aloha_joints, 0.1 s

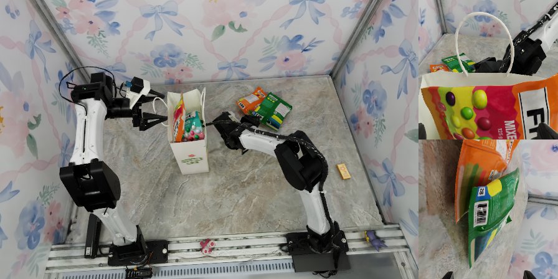R joints 37 126 86 -27 60 -24, 455 -144 79, 67 -57 -47, 34 -33 88, 52. L joints 6 109 110 -84 75 82, 379 184 325, 13 -96 -26, -99 -14 1, 83. Camera -103 46 970, 49 0 -87, -5 -100 -2
[0.107, 1.894, 1.925, -1.474, 1.315, 1.433, 0.89, 0.643, 2.191, 1.494, -0.480, 1.043, -0.411, 0.56]

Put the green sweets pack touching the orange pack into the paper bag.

[0.107, 1.894, 1.925, -1.474, 1.315, 1.433, 0.87, 0.645, 2.197, 1.471, -0.510, 1.084, -0.400, 0.56]
